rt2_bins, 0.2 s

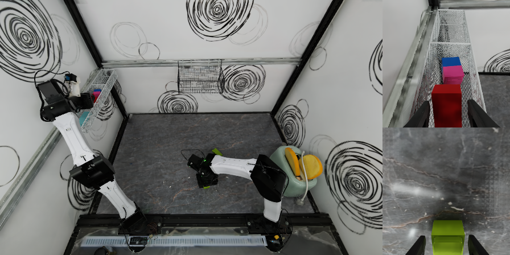R 186 -20 26, -1 -1 -100, 20 -98 0, 49. L 471 551 403, 89 5 -45, 5 -100 0, 44. Camera -125 55 885, 64 0 -77, -1 -100 -1

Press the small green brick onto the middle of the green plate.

0 128 128 127 128 128 128 118 113 120 140 128 118 134 132
